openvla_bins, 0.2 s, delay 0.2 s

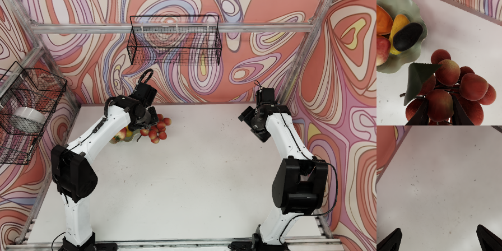R 268 6 894, 2 18 98, 69 71 -14, 95. L -168 -14 901, 2 17 99, 94 -34 4, 27. Camera 883, -1 -63 -78

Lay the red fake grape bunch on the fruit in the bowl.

128 128 128 128 128 128 253 124 123 127 131 124 118 0
